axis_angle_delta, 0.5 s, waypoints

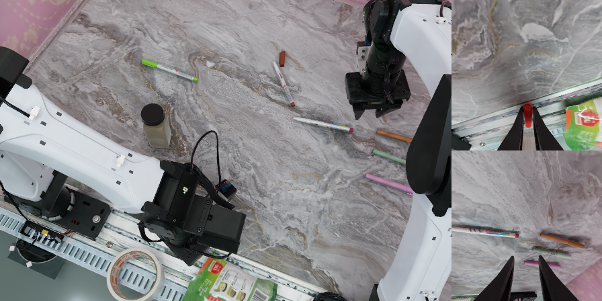R 381 -193 73, -1 -15 -99, 38 -92 13, 36. L 27 43 12, 0 0 -100, -38 -92 0, 12. Camera -84 -78 703, 40 16 -90, 38 -93 0

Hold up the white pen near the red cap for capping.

right position: -1.0 5.5 1.0; rotation: 0.10 0.09 0.99 52.6; gripper: 3.6
left position: -0.1 0.3 2.4; rotation: 0.88 0.47 0.03 0.9; gripper: 0.0
